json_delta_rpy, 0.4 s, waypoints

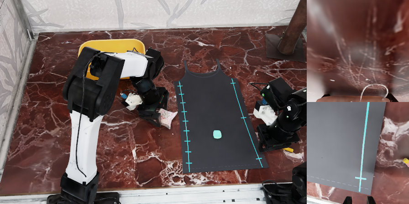R 129 -225 61, 3 14 -99, 18 -98 -13, 19. L 290 72 14, -15 -35 -92, 92 -40 0, 60. Camera -315 130 883, 61 -3 -79, -5 -100 0

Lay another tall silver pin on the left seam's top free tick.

{"right": {"position": {"x": 8.8, "y": 18.1, "z": 8.0}, "rotation": {"roll": 2.2, "pitch": -4.7, "yaw": 2.8}}, "left": {"grip": 0.45}}
